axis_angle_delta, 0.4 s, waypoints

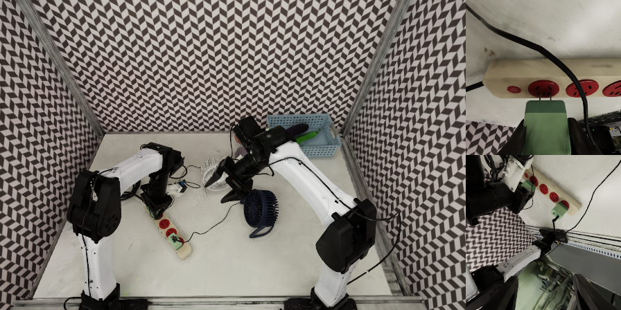R 255 -4 268, -20 71 -67, -42 -68 -60, 60. L 296 228 75, -27 30 -91, -76 -65 1, 40. Camera -115 -55 875, 64 1 -77, 0 -100 -1

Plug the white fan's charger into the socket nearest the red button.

right position: 0.0 0.0 0.0
left position: 0.2 0.2 -0.6; rotation: -0.20 -0.62 0.76 0.5; gripper: 0.0
